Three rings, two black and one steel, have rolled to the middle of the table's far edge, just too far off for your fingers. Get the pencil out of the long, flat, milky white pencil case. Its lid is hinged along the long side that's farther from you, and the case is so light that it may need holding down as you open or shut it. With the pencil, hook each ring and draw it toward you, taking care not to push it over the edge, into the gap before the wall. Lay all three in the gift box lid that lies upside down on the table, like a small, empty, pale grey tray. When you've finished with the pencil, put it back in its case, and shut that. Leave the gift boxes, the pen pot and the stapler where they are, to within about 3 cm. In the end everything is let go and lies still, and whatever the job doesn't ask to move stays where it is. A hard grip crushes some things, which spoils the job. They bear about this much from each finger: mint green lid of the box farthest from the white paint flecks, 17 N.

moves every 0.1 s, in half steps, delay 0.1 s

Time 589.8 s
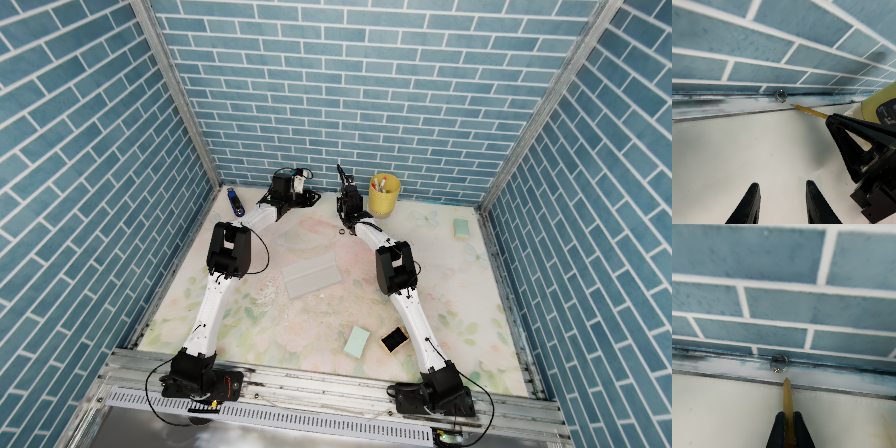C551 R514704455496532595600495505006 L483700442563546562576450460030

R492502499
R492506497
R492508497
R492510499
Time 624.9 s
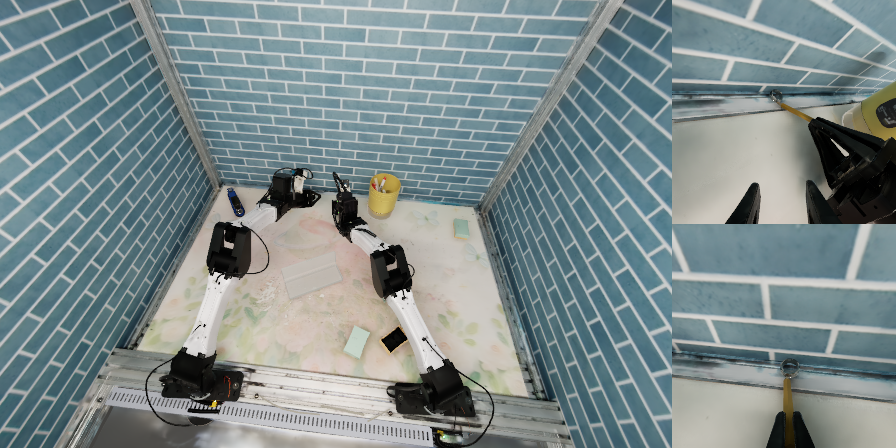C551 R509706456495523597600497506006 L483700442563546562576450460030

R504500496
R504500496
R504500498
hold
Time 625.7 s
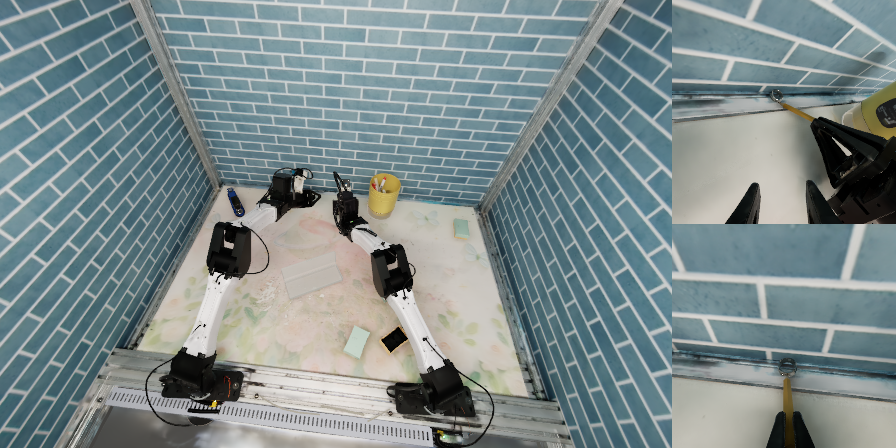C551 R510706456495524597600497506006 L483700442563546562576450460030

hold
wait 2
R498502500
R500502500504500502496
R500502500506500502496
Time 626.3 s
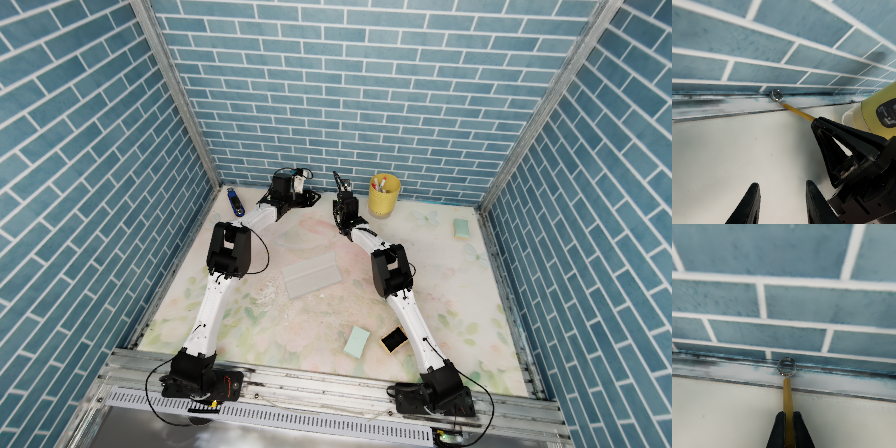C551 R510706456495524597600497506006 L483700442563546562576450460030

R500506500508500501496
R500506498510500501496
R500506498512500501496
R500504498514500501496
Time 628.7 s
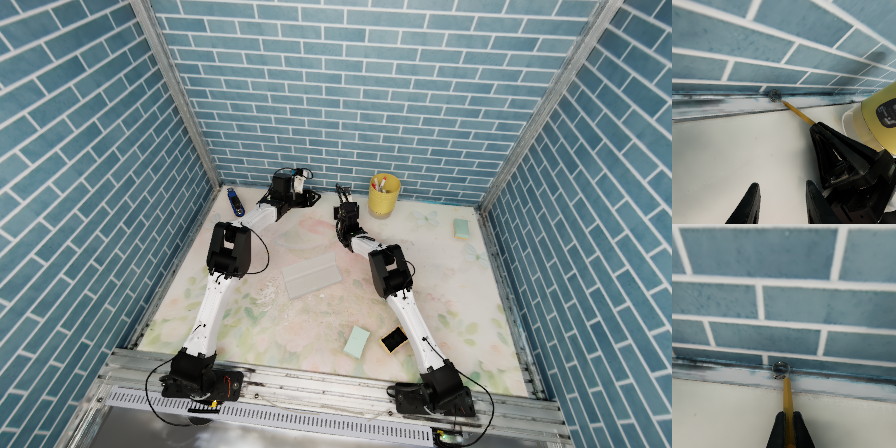C551 R511708454495508600600495505006 L483700442563546562576450460030

R495496506490498503496
R495496506488498505496
R495496506488498505496
R494496504490498505496
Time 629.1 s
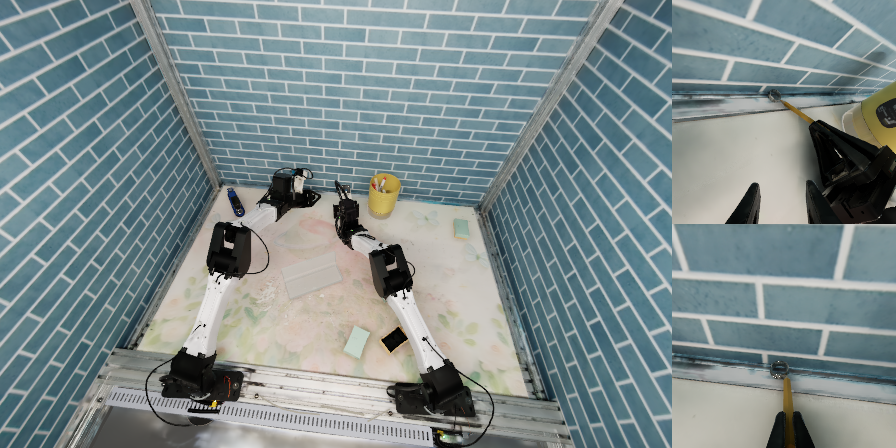C551 R511708455496513599600494505006 L483700442563546562576450460030

R494496504490498505496
R494496504491498507496
R495496506493498507496
R495498506493498507496
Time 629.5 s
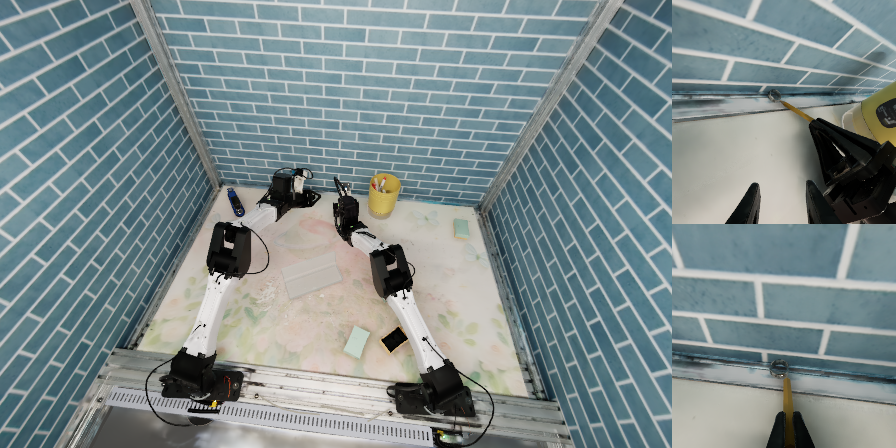C551 R511708456496517598600494505006 L483700442563546562576450460030

R494498504495498506496
R496498504495498506496
R496500502496498506496
R496500502498496506496
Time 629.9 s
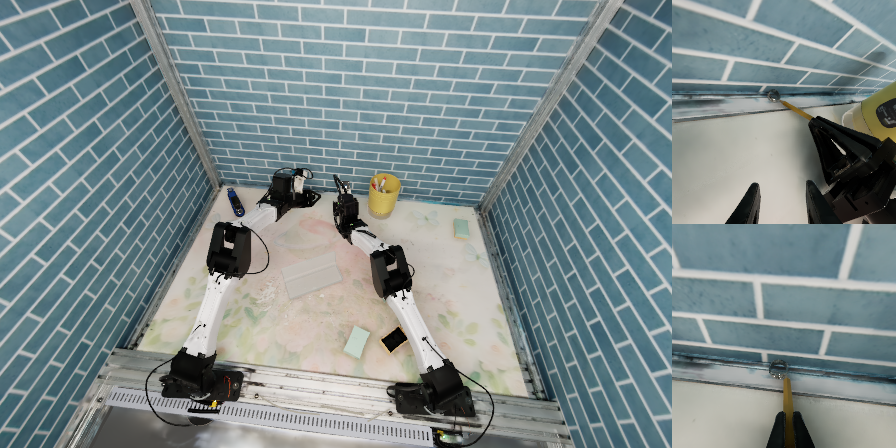C551 R511707456497520598600494505006 L483700442563546562576450460030

R496500502
hold
hold
hold
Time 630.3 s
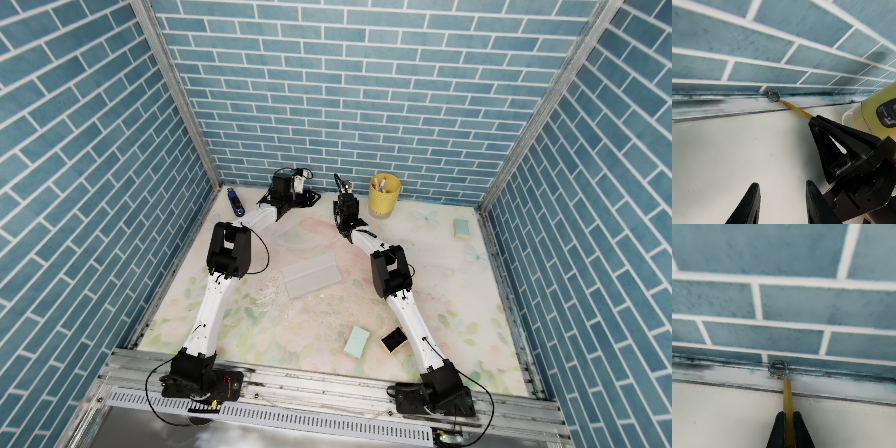C551 R511707457496520598600496505006 L483700442563546562576450460030

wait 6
R498494498
R498488496
R495484492498500498496
R495478488
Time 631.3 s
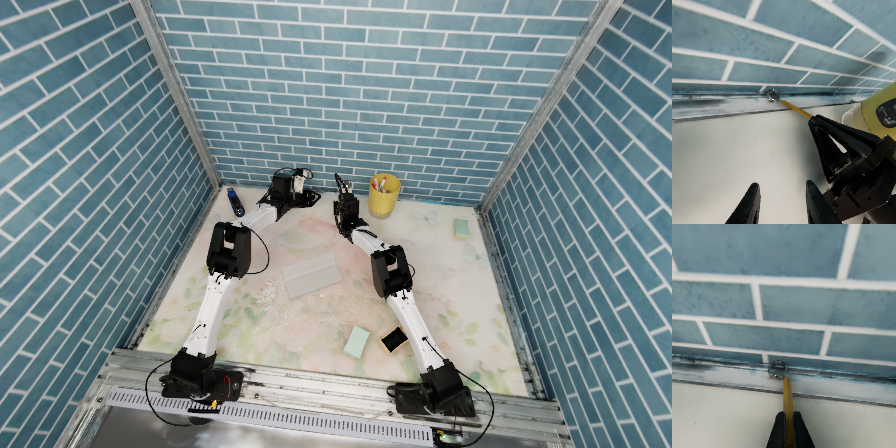C551 R511707457495520598600497505006 L483700442563546562576450460030

R495474486496500498496
R497468484494502498496
R495464486492502499496
R491462487492502499496
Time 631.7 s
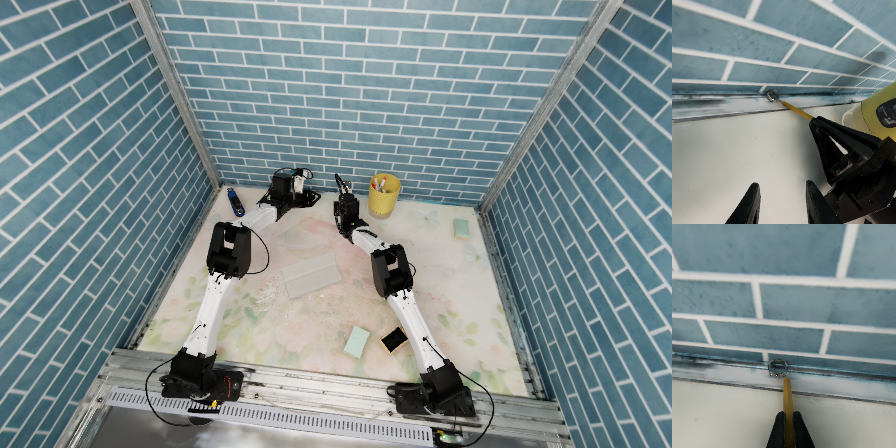C551 R511707456495521598600497506006 L483700442563546562576450460030

R489462487494502498496
R485462487494502498496
R481464489
R477466490
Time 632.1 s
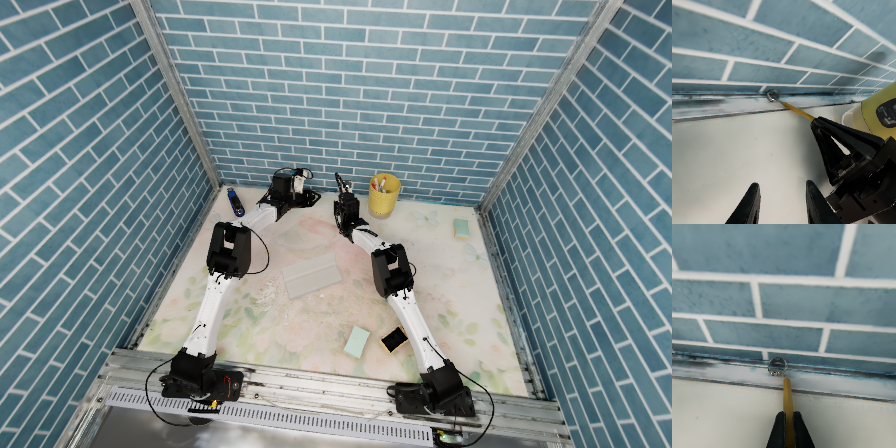C551 R511707456495522597600497505006 L483700442563546562576450460030

R475470490
R473472490
R475476492
R473480492
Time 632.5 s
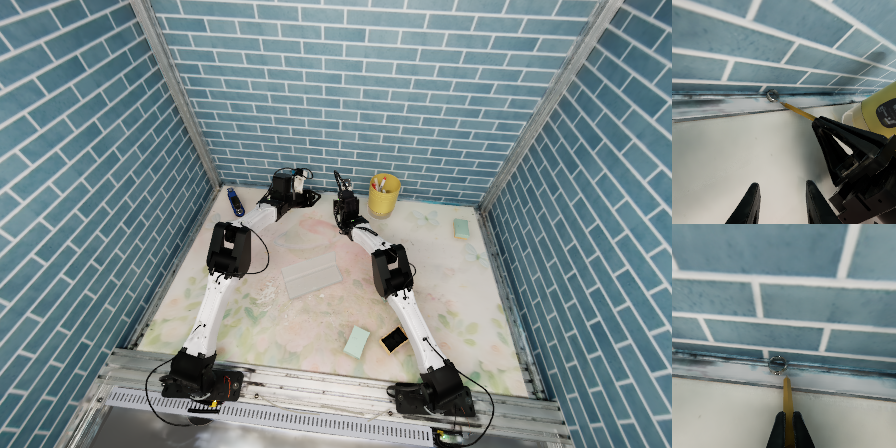C551 R511706456496525597600497505006 L483700442563546562576450460030

R475484494
R475488494
R477490494
R477492494
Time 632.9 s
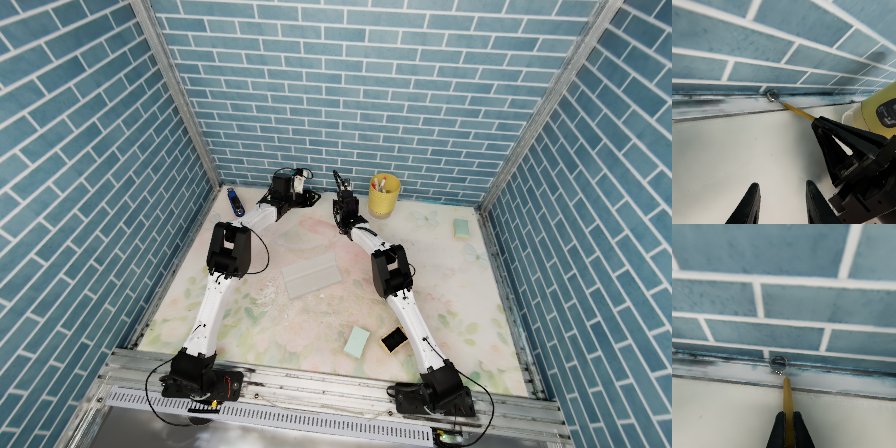C551 R511706456496526597600497505006 L483700442563546562576450460030

R477490494
R479490494
R479490494
R479490494
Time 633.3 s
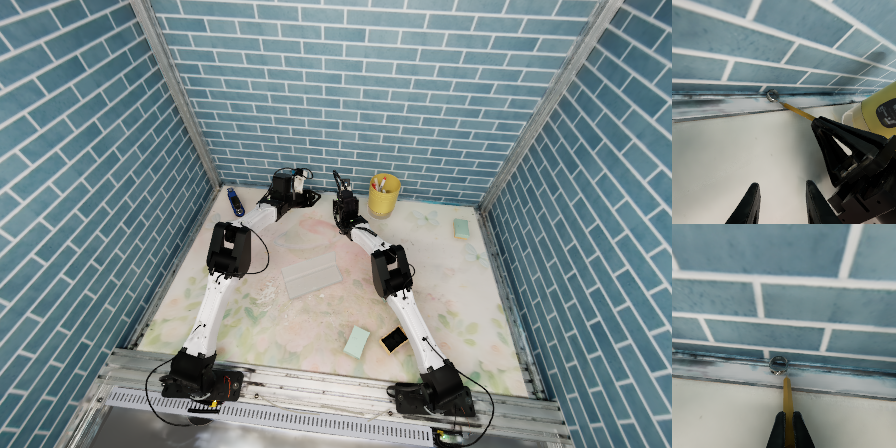C551 R511706456496525597600497505006 L483700442563546562576450460030

R479490494
R479490494
R481490493
R486492495
R492494499
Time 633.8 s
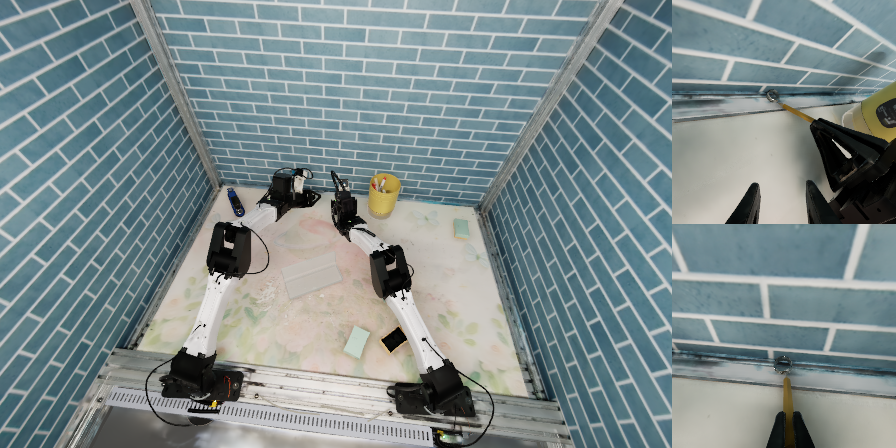C551 R509706455497524597600496504006 L483700442563546562576450460030

R498496500
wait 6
R498498500
R498500502
hold
R496502504
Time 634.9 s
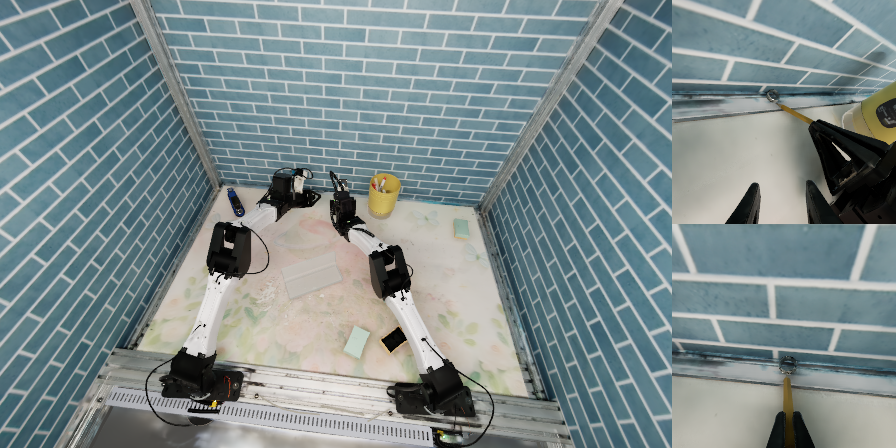C551 R508706455496524597600497505006 L483700442563546562576450460030

R498502504
R500504506
R506504505
R508504505
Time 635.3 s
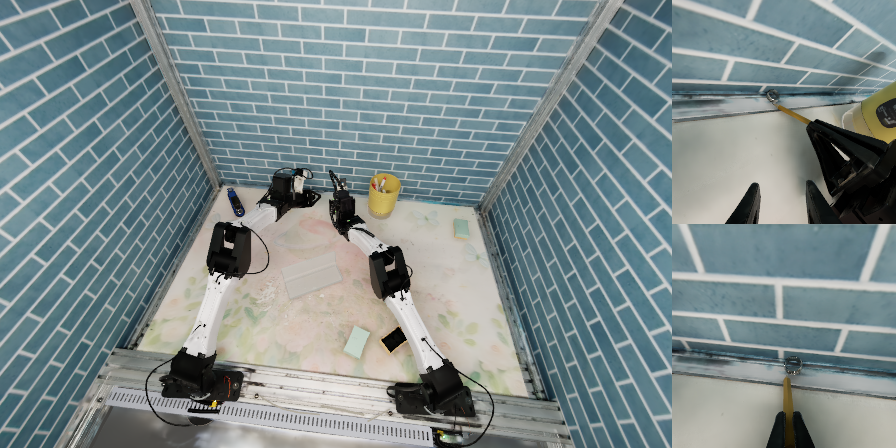C551 R507705455494525597600497506006 L483700442563546562576450460030

R512504505
R514504505
R518506505
R519506507
R521506506
R523506506
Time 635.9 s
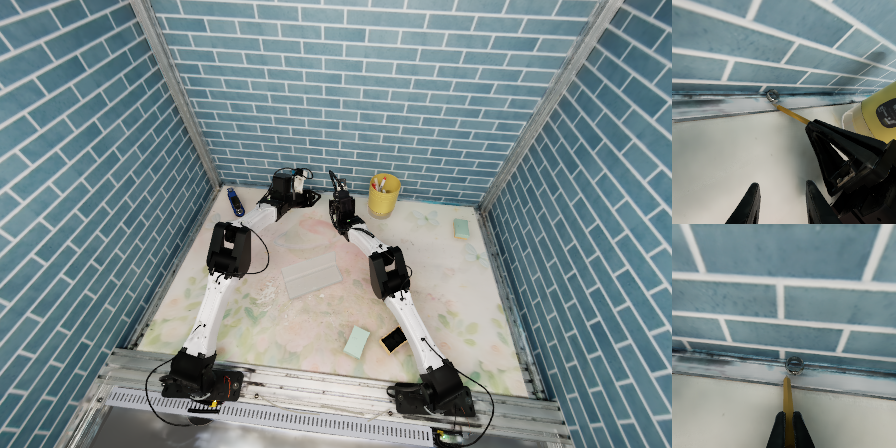C551 R507706455494525597600497507006 L483700442563546562576450460030

R525506506
R525506506
R525506506
R525504506
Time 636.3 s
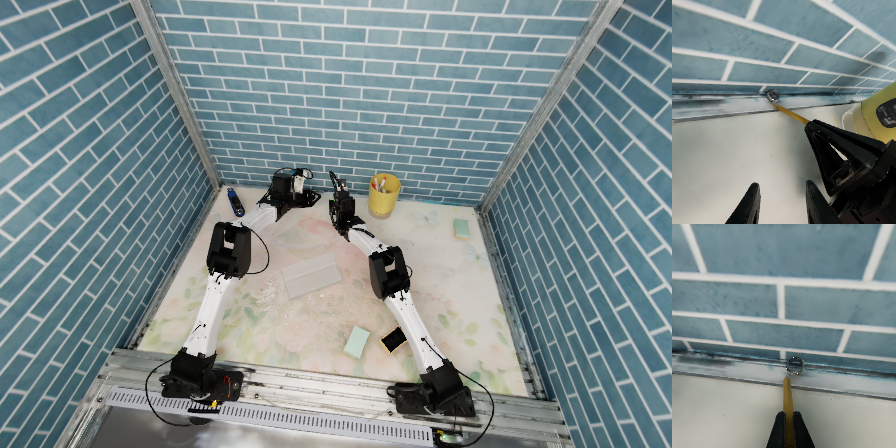C551 R507706455494524597600498507006 L483700442563546562576450460030

R527504506500506498496
R527504506500506498496
R522504504500506498496
R516504503
R516504503
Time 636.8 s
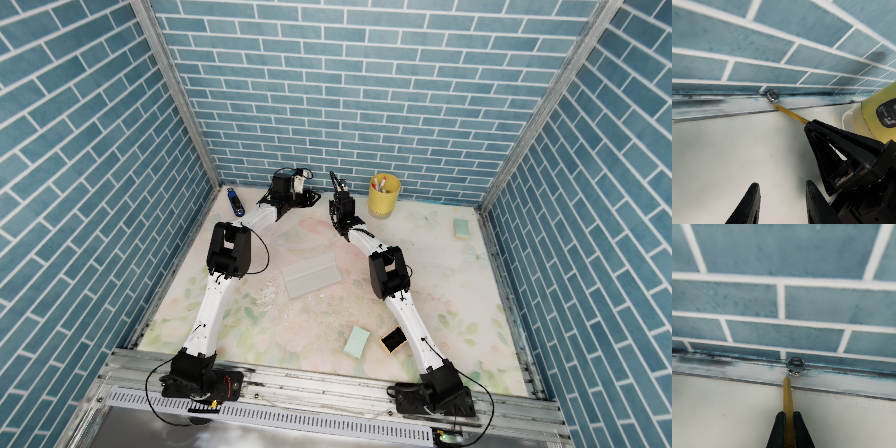C551 R507706455493524597600498507006 L483700442563546562576450460030

R514504501
R512504501
R512504501
R512502501
R510502501
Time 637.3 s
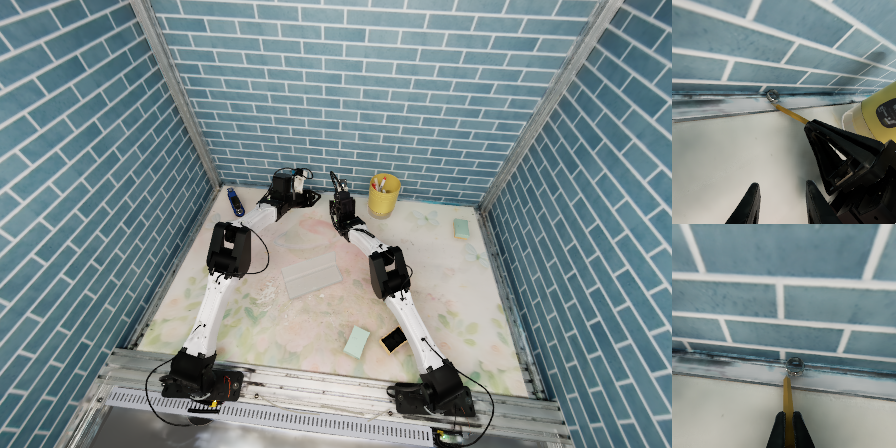C551 R507706455493524597600498507006 L483700442563546562576450460030

R510502501
R508502499
R504502500
hold
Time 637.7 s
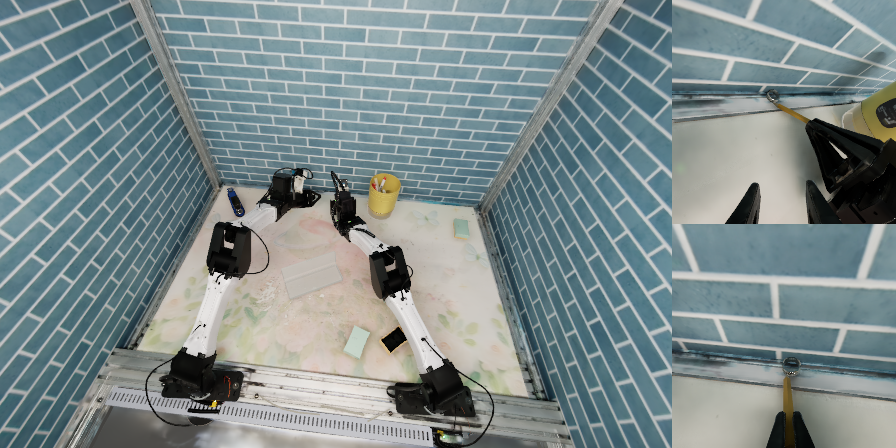C551 R508706456494524597600498506006 L483700442563546562576450460030

hold
R504500500
hold
hold
R504500500
R504500500
R504498500
R504500500
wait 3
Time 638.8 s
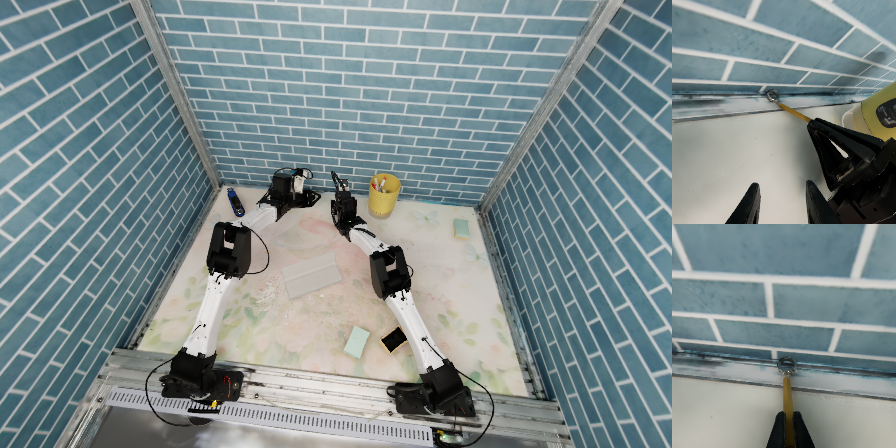C551 R509706456495524597600497505006 L483700442563546562576450460030

hold
R496500498
R496500498
R496500500
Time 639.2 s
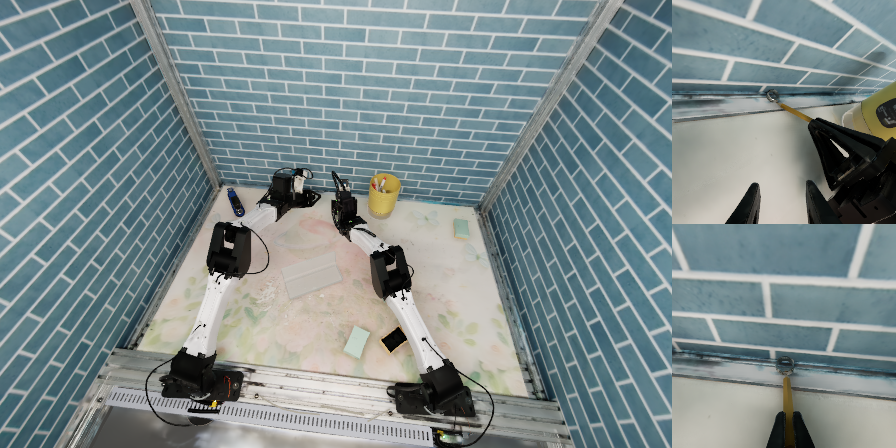C551 R509706456496525597600497505006 L483700442563546562576450460030

R496500500
R496500500
R496500500
R496500500
R496500500
R496500500
R496500500
R494498500
R492498499
R490498499
